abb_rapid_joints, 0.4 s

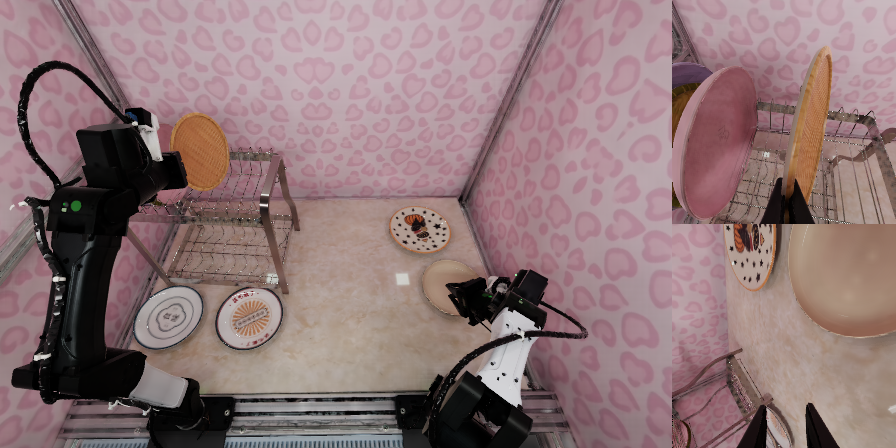R joints -41 61 45 -50 -45 35, 248 -361 170, 68 35 -65, -60 -26 -76, 25. L joints -7 86 123 -59 -8 -6, 394 284 486, 92 4 -40, 7 -100 5, 5. Camera -122 -60 890, 64 0 -77, -1 -100 -1
T_ROB_R: MoveAbsJ [-41.1,60.8,45.2,-49.8,-45.1,34.8], vmax, fine, tool0;
T_ROB_R: g_MoveTo 25.4;
T_ROB_L: MoveAbsJ [-6.6,86.4,122.6,-58.9,-8.0,-6.4], vmax, fine, tool0;
T_ROB_L: g_MoveTo 5.4;

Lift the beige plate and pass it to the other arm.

T_ROB_R: MoveAbsJ [-46.9,64.3,38.4,-42.4,-35.3,37.9], vmax, fine, tool0;
T_ROB_R: g_MoveTo 26.2;
T_ROB_L: MoveAbsJ [-7.3,82.9,113.6,-47.9,-21.4,1.6], vmax, fine, tool0;
T_ROB_L: g_MoveTo 0.0;
